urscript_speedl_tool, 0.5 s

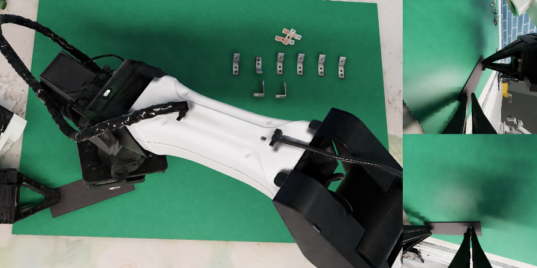R -52 830 226, -10 99 -5, 97 11 22, 1. L -142 835 193, 84 52 12, 54 -83 -17, 6. Camera 854, 7 94 32, 100 -7 0

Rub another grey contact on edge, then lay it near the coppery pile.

speedl(in_tool([-0.002, -0.001, 0.001, -0.02, 0.00, 0.00]), a=5) # right
rq_move(255) # right
speedl(in_tool([0.000, 0.000, 0.000, 0.00, 0.00, 0.00]), a=5) # left
rq_move(235) # left
